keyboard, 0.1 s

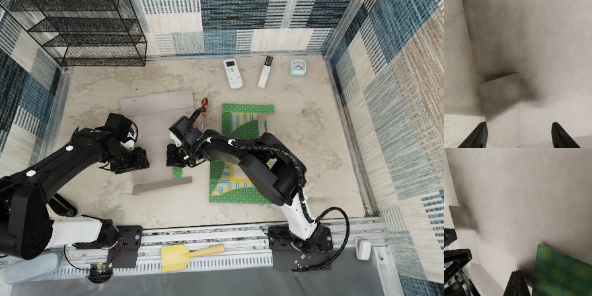R -183 792 258, -66 74 -10, 74 67 11, 0. L -285 776 241, 14 99 2, 98 -14 15, 59. Camera 807, 1 93 37, 100 -1 0

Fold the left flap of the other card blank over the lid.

L> a4 f5 s2 j2 x1
